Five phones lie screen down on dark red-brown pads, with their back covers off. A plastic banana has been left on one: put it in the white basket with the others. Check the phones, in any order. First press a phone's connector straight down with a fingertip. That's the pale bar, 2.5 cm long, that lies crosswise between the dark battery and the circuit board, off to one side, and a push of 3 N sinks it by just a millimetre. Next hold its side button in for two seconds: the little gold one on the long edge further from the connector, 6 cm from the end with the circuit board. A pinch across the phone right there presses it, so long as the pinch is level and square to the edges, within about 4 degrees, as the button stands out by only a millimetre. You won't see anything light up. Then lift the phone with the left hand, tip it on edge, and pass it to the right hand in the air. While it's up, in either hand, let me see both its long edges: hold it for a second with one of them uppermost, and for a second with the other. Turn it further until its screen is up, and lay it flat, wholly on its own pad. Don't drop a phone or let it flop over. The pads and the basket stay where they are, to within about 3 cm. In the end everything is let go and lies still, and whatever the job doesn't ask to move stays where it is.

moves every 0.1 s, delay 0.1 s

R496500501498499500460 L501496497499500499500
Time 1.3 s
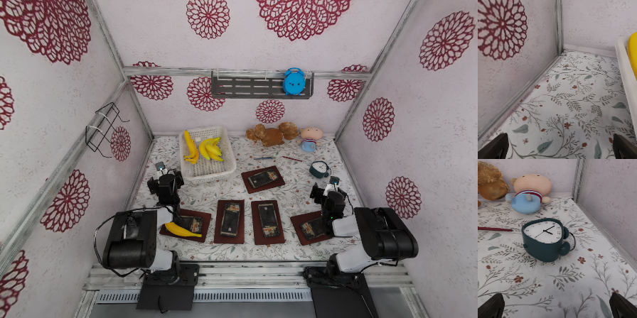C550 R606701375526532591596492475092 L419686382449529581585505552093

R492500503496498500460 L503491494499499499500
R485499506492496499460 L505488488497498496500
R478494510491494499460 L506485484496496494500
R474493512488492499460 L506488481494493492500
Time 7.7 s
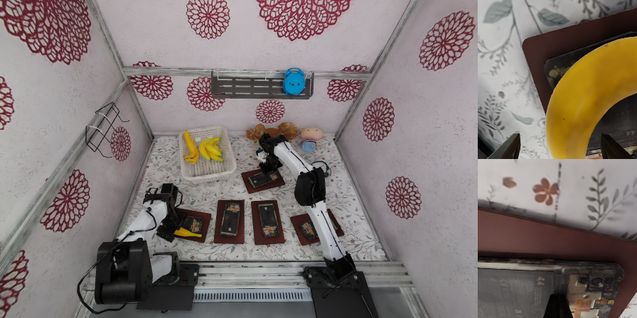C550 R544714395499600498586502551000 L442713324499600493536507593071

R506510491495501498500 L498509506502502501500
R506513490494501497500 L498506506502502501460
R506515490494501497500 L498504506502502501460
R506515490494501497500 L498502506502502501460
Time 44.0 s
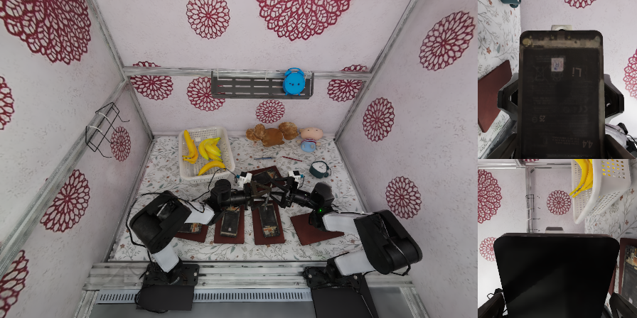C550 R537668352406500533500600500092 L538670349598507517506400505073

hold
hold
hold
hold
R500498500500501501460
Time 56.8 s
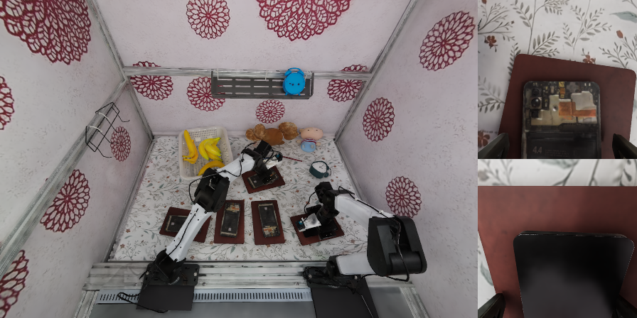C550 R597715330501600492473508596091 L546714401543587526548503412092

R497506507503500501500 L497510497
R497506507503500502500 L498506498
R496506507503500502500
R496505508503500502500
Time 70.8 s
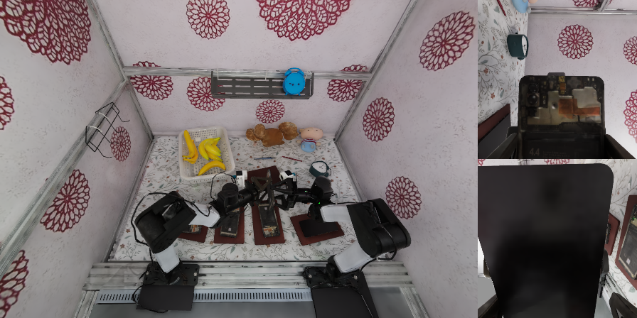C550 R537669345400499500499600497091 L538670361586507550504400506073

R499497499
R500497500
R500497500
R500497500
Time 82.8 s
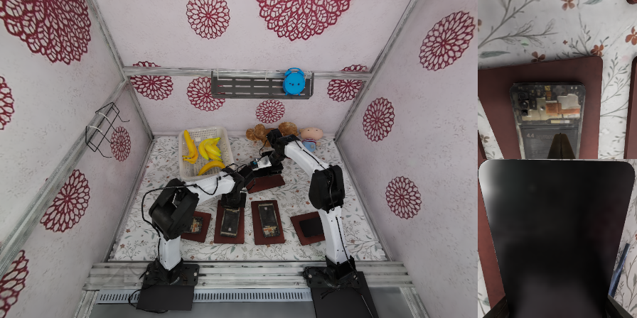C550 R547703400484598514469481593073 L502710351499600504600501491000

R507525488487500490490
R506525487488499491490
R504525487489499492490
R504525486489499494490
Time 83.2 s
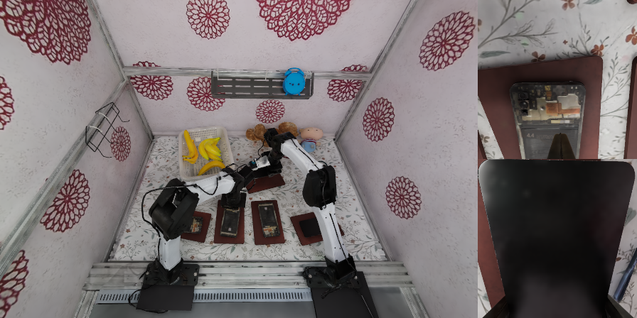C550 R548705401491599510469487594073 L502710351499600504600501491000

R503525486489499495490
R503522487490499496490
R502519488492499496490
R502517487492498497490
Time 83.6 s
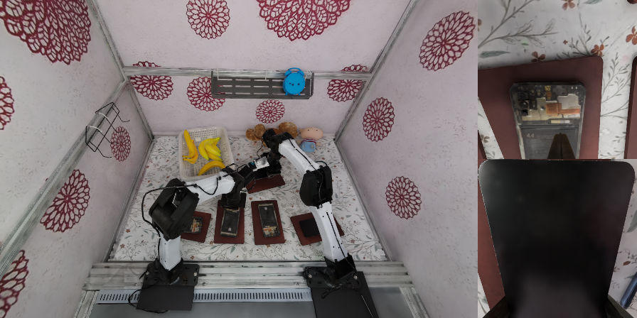C550 R548707401493599507469491595073 L502710351499600504600501491000

R502516488493498497490
R501516488493498498490
R501516489493498498490
R500514490494498498490
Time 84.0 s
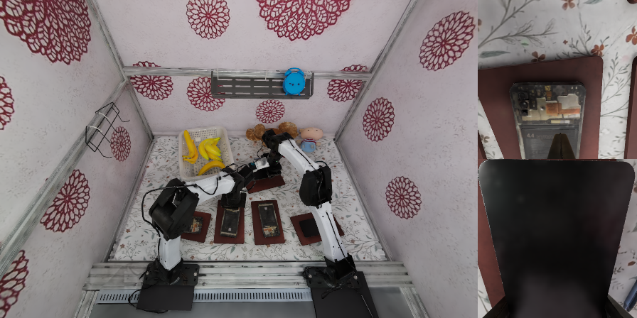C550 R549708400494600505469493595073 L502710351499600504600501491000

R500511492495498499490
R499504495
R499499498
R499497500
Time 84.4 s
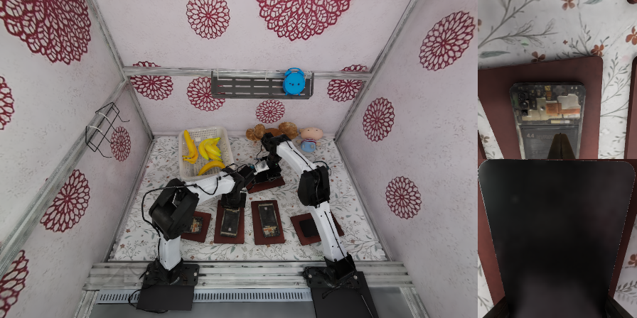C550 R549712398496600501468498595073 L502710351499600504600501491000

R499497500
R499497500
R499498501
R500498501
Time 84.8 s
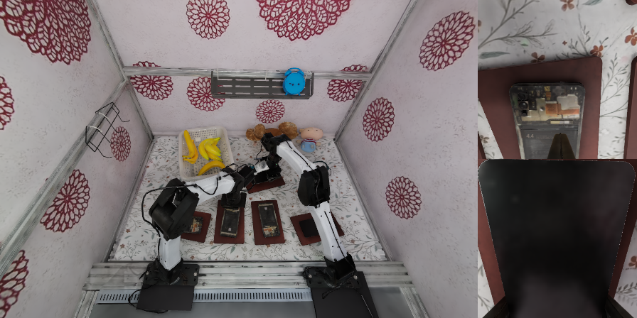C550 R549712398496600500468498595073 L502710351499600504600501491000

R500498501
R500498501
R500498501
R500498501
R500500502 L500502499
R500502504500502500490 L499504499
R500505503499501499490 L498507498498500501500
R500510501 L497510497497500502500
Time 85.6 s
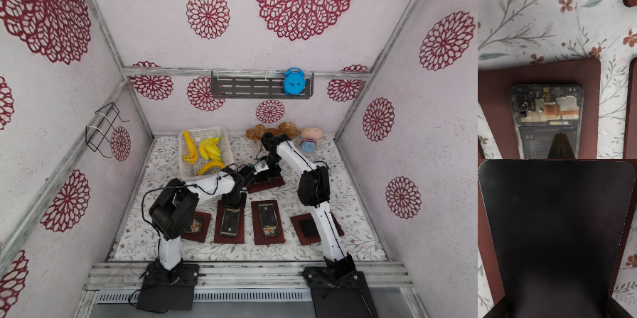C550 R548710399495600502467496594073 L503710351500600505600501491000

R502519496496501498490 L496513495496500503500
R504523494494501497490 L497513495496500503500
R504525493494501497490 L497511495497500503500
R504525493494501497490 L497510496497500503500
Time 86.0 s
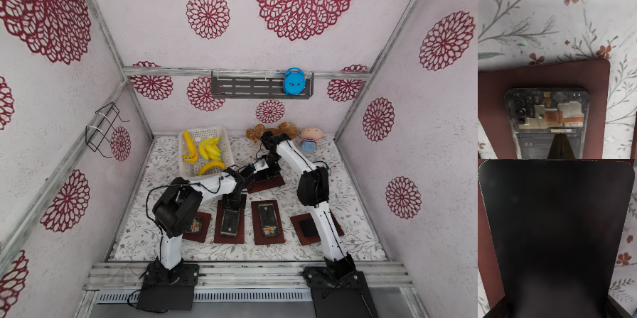C550 R548712399495600501467497595073 L502714351497600501600503491000

R503520494495501497490 L496509496497500502500
R504519494495501498490 L496509496497500502500
R504520494495501497490 L496509496497500502500
R504520494495501497490 L496509495497500503500
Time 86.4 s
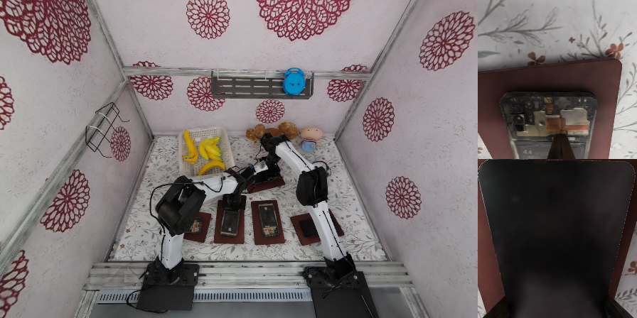C550 R548714399496600500467499595073 L502717350495600499599505491000

R503518494495501498490 L497508495497500502500
R504516495496501498490 L497507495497500502500
R503513495497501498490 L496507496498500502500
R502512495497501498490 L496507495498500502500
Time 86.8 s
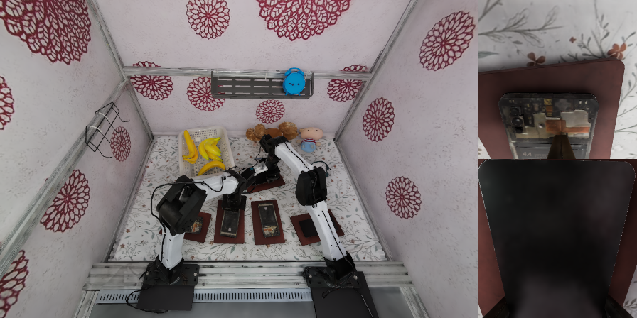C550 R548715399496600498467500595073 L502717350495600499599505491000

R503512495497501498520 L498498498500500500500
R503511496497501498520 L500489500502500498500
R503509497497501499518 L501482501504500496500
R502507497 L503476502506500495500
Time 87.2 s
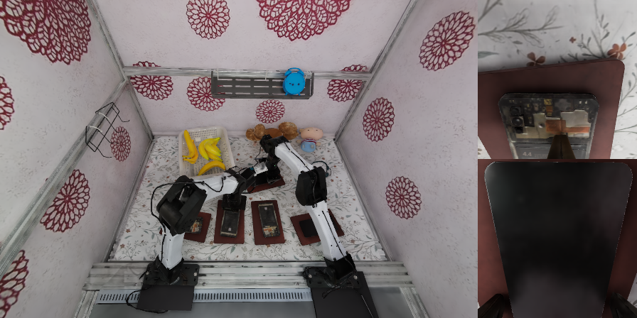C550 R548716398497600498467501595091 L502717350495600499599505491000

R501498499500501500500 L499478498506500495540
R499490500502501500500 L495484493505500496540
R499480502504501501500 L491493489503500498540
R499469504506501502500 L490500487501500500540
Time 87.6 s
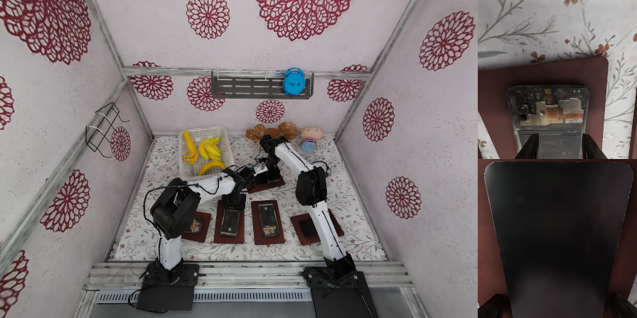C550 R548716398497600498468501595091 L501713349498600503600502491046

R499458505508501503500 L494501491501500500540
R498450506510501504500 L497500495501500500527
R498454505509501504500 L498497498502500500511
R499461503507501503500 L497499498501500500500
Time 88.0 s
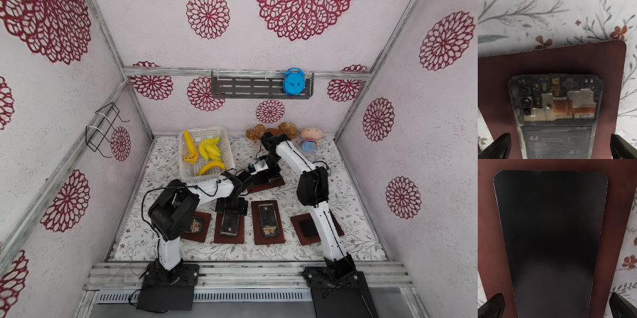C550 R548708400494600504468495594091 L500714348498600502600503491091

R500470501504501502500 L496502497500500501500
R500475500503501502500 L496504497499499502500
R500475501504501504500 L496506497498499503500
R500478501506501507500 L496508497498499503500
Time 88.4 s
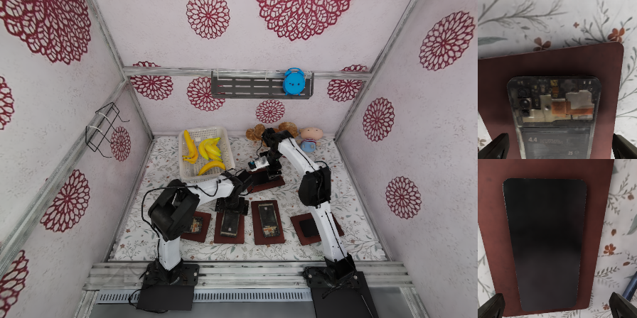C550 R547705400493600505468493594091 L500715348497600502600503491091

R500478502508501509500 L496509497498500503500
R500475507512501513500 L496506497498500503500
R498473514516501516500 L496506497498500503500
R497474517519501518500 L497504497
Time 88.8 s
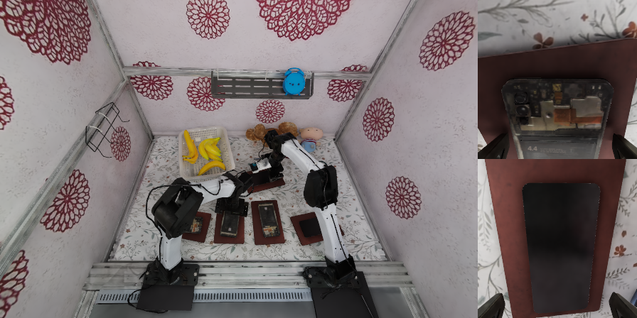C550 R549704396486599506469490595091 L499718347495600499599505491091

R495474519520500519500 L497501498
R493474520522499520500 L498499499
R492473522523498521500 L498499499
R492472521524497521500 L498499499
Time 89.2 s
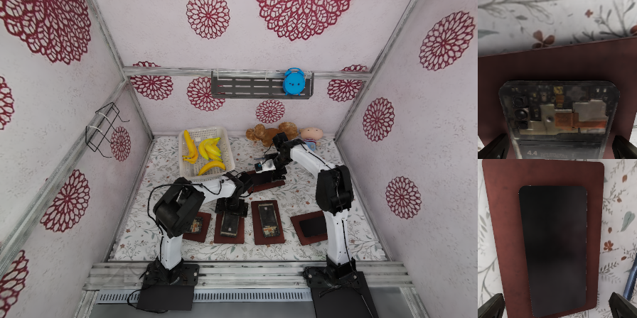C550 R550705396471594517474476593091 L499719347494600499599505491091

R492470522526497521500 L498499499
R492469522527496521500 L498499499
R492467522527495521500 L498499499
R492467522523496516500 L498499499
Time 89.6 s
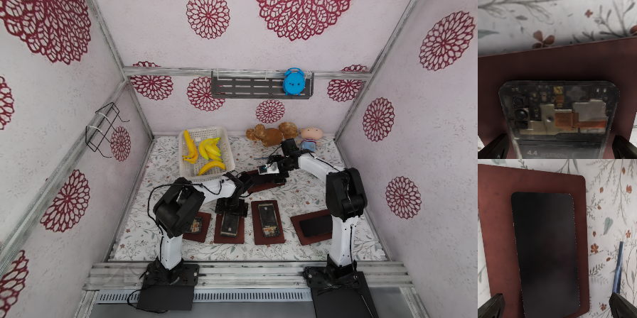C550 R550706397456585529478458588091 L499719347494600499599506490091

R493468521518497511500 L498499499
R493469518515498507500 L498500499
R495473513511498505500
R497476510509499504500
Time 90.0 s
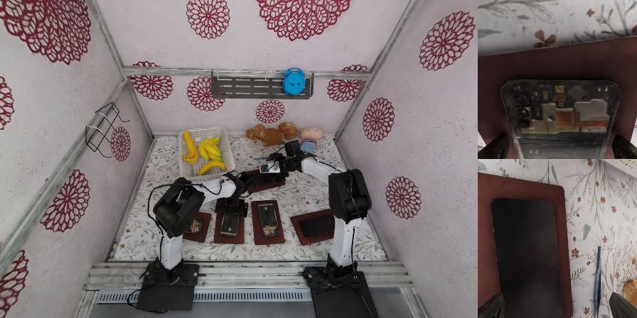C550 R548704400449579535480449584091 L499718347494600499599506490091

R498477508508499503500
R499480507507500502500
R500486505505500501500
R501495502
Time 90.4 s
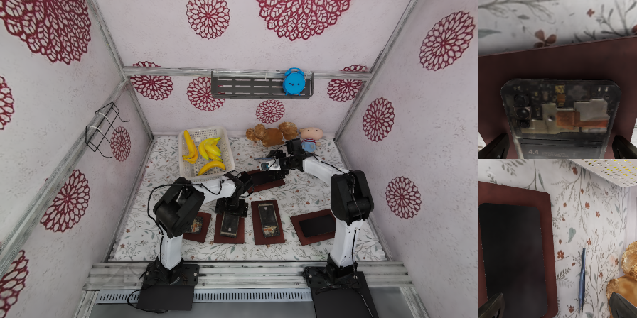C550 R547698402447574541481443580091 L499718347494600499599506490091

R501502500
R501504499
R501504499
R501504499
R501504499
R500504499
R500504499
R500504499
R500504499
R500503500
R500502500
R500502500
R500502500
R500502500
R500502500
R500502500
R500502500
hold
R500502500
R500502500
R500498494503497502500 L500499499500500500460
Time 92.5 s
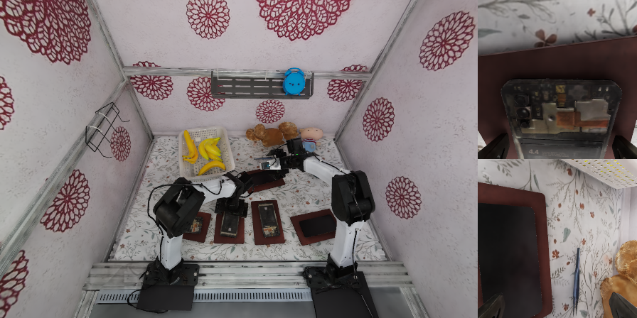C550 R547698402447574541481442579091 L499718347493600499599506491091

R499495487506495504500 L500498499500500500460
R498488477511490508500 L499498500500500500460
R495471472518486512500 L501498501500500500460
R492454474525483515500 L501498501500500500460
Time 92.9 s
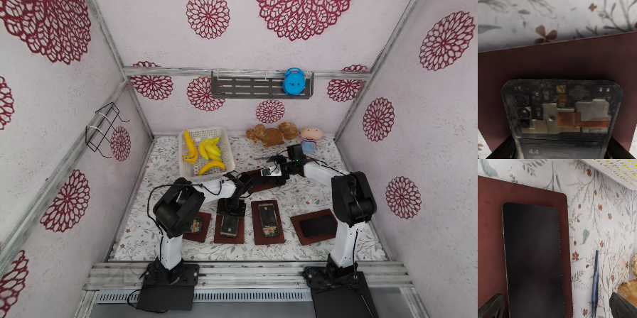C550 R549704394443574537478443579091 L499719346493600499599507490073

R489447476529481517500 L501498501500500500460
R488449475530480517500 L501498501
R488454472529480517500 L501498501
R488455469528479517500 L501498501
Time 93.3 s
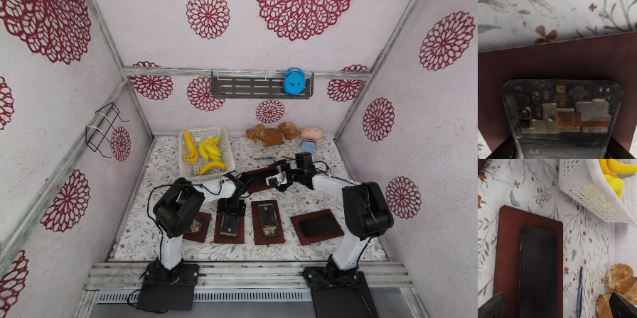C550 R547697386428557540476426563091 L499719346493600499599507490073

R488454469528479517500 L501498501
R488453468529479517500 L501498501
R488454466529480517500 L502499501
R487455464529480516500 L503499503
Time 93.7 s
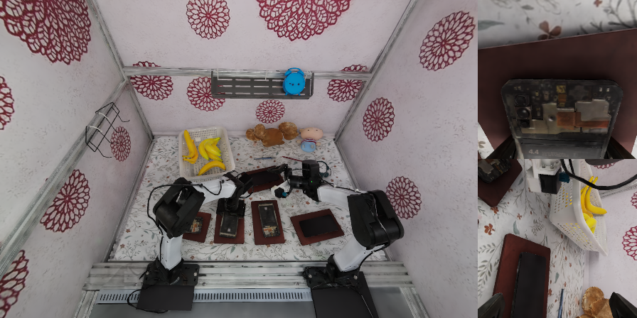C550 R543691377414538535479412543091 L498718345492600497599508490073

R487455463529480516500 L504499504
R487457467527482515500 L504499504
R487460469525483513500 L505500504
R489464474521486511500 L504500503
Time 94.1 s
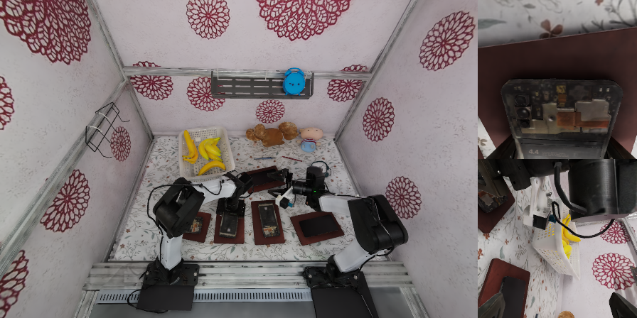C550 R540684369406520527486404522091 L498718345492600497599508490073

R489468475518488510500 L503500503
R489474478514490508500 L503501502
R490479481512492507500 L503501502
R491483485510494506500 L502501501
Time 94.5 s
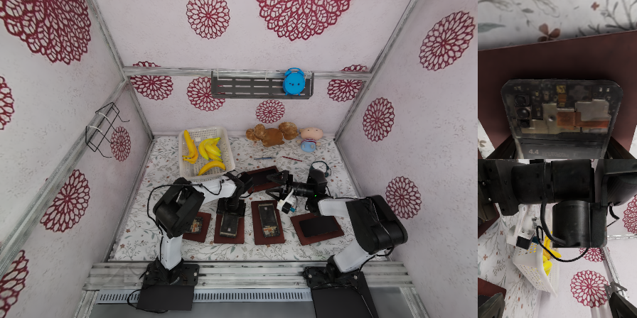C550 R536678365403510520492401508091 L499718346492600498599507491073

R492487487507495505500
R492490489505496504500
R492491490505496503500
R492493492504497502500
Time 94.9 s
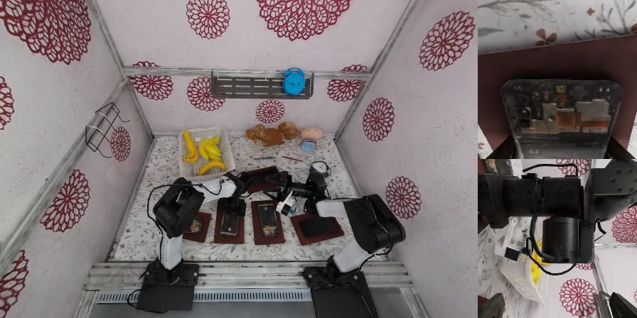C550 R534675363402505517495400503091 L499718346493600499599507491073

R491495493503498502500
R493496495 L501494501502500498490
R496496497 L503487503504500496490
R499496498 L505477505507500493490
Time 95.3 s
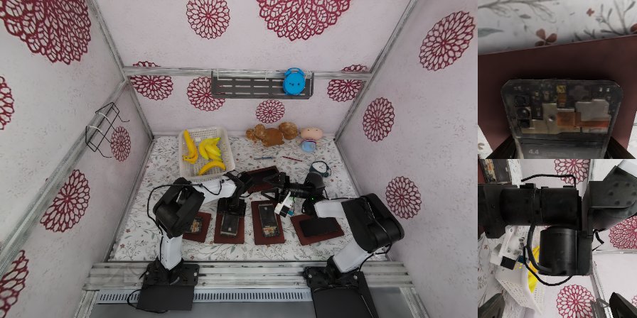C550 R532675361401504514496400501091 L499718347493600499599507491073

R499496498 L506466506509500491490
R499496498 L506460505508500491490
R499497499 L505460502505500492490
R500497499 L507465502501500486490
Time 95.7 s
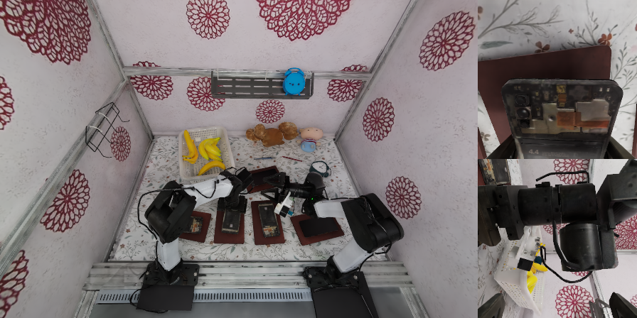C550 R531674361401504514496400501091 L501709349500600507600500491073

R500498499 L510468502498500480490
L512469504497500474490
L516469504498501471490
L519471503498502469490
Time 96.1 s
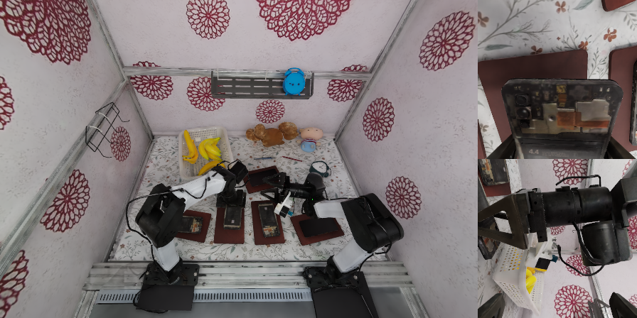C550 R531674361401503514497400500091 L503701351518598505598482495073

L521472502499503468490
L522472502499504467490
L524470503500504466490
L525468504501504464490
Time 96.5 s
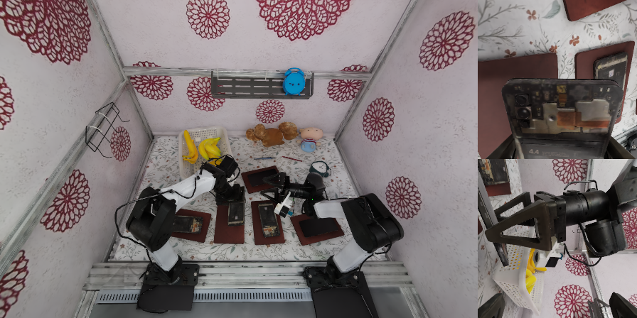C550 R531674361401503514497400500091 L507696352543590501590457499073

L525466504501504464490
L525464505501503463490
L525461506502503463490
L524460506502502463490
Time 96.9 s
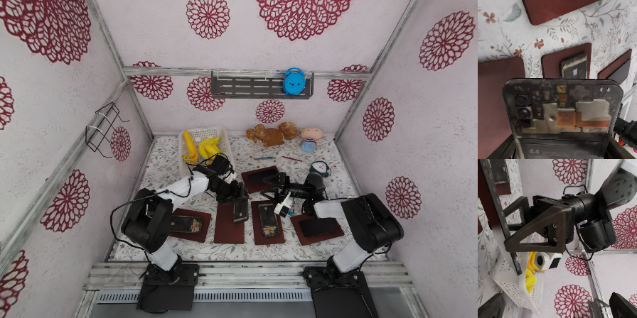C550 R531674361401503514497400500091 L512692354566575500575434502073

L523458506503502463490
L522457505503503465490
L521456505504503466490
L518457505505503469490
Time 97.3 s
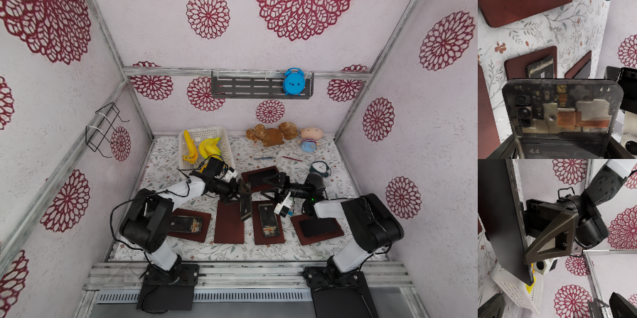C550 R531674361401503514497400500091 L517686355584555500554416506073

L515460504505503471490
L512461504505503473490
L511463504506504475490
L509466503506504477490
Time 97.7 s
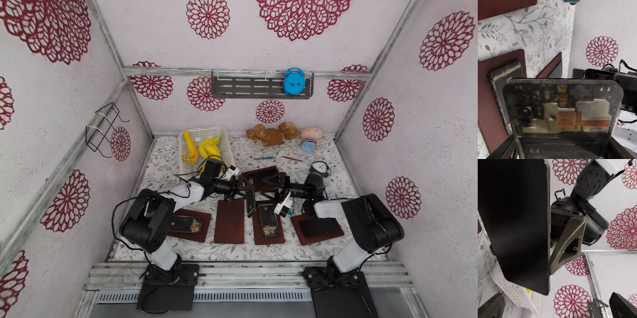C550 R531673361401503514497400500091 L521680357593536502536407508073

L508471502505504479490
L506473501505503481490
L505473500506503482490
L505472499507503482490
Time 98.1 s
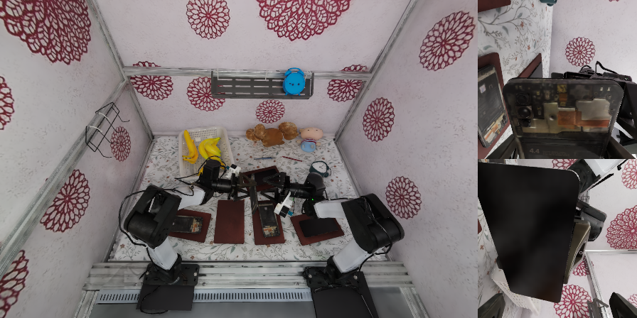C550 R531673361401503514497400500091 L524677359598522502522403511073

L505472498507504482490
L503475496507504486490
L501478494508504490490
L499480493509503493490
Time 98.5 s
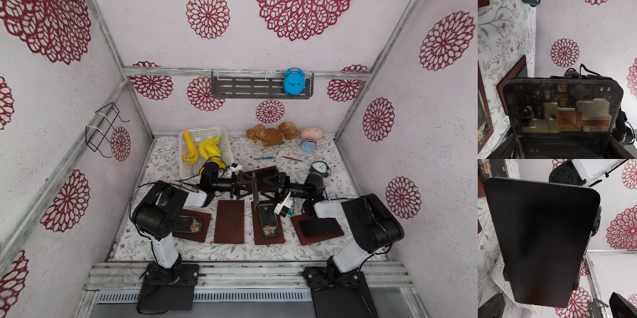C550 R531673361401503514497400500091 L525674361599511502511401512073

L499484493508503495490
L499487493507503496490
L499489493507503496490
L499489494507502496490
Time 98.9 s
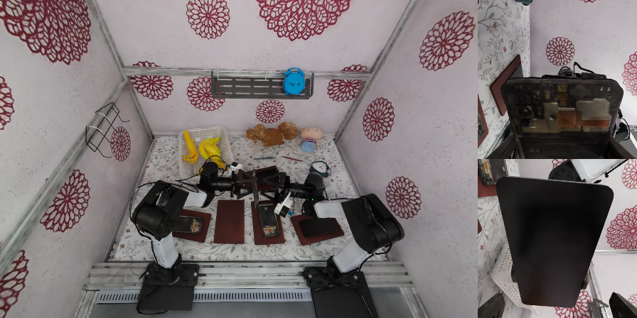C550 R531673361401503514497400500091 L525672360600509502509401510073

L499491496506501497490
L500493498504501498490
L500495500503500499490
L500496500
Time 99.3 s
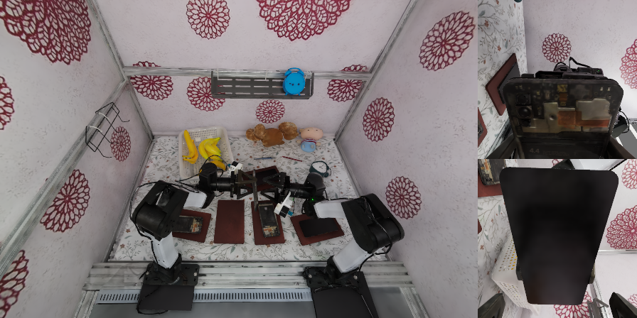C550 R531674361401503514497400500091 L525670359600507500507400505073

L500497501
L500498501
hold
hold
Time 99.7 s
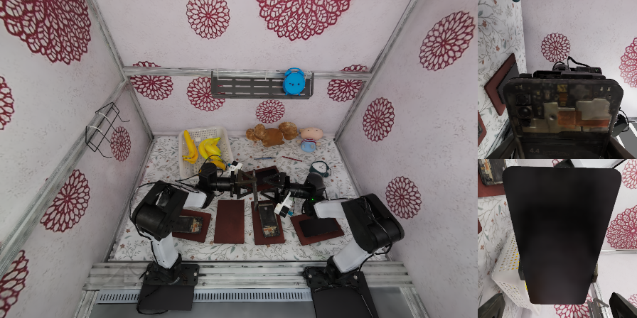C550 R531674361401503514497400500091 L525670359600506500506400505073

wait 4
R494500495500498500500
R488500491500496500500
R486499489499496500500
R487499490499496500500
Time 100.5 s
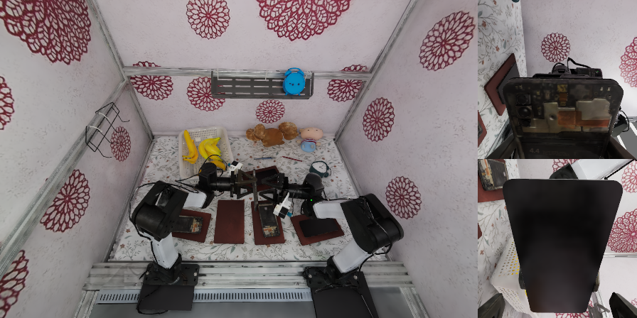C550 R528674358401503510497400500091 L525670359600507500507400504073

R490499494
R491499495499498500500
R492499496
R493498497
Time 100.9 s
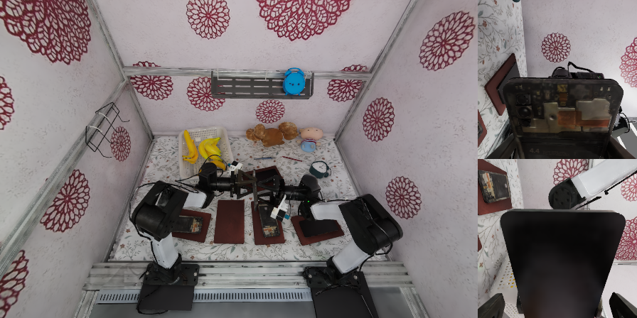C550 R525674355400504507497400501091 L525670359600507500507400505073

R494498497499499501500
R494498498
R494499497
R494498497500499501500
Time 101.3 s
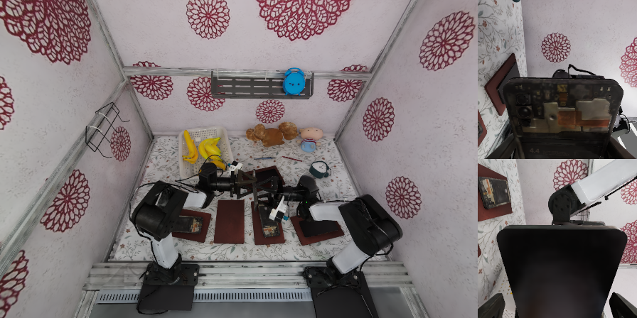C550 R523674353400504505497400501091 L525670359600507500507400505073

R496498499
R498498501
R499498502
R499498502
